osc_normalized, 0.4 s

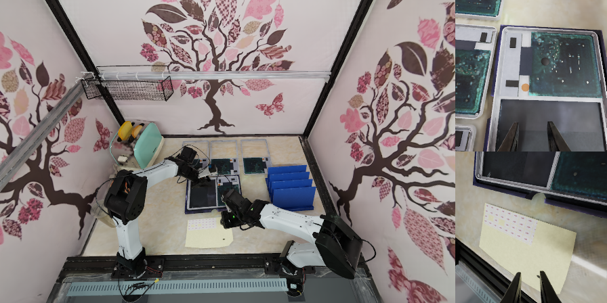R 155 -43 78, 12 51 -85, 30 -84 -45, 19. L 356 35 68, 4 -62 -78, -100 -9 3, 29. Camera -127 -62 892, 64 0 -77, -2 -100 -1

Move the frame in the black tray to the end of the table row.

[0.085, 0.042, 0.017, -0.019, -0.124, 0.262, 0.60, -0.204, 0.289, 0.047, 0.017, 0.003, 0.031, 0.39]
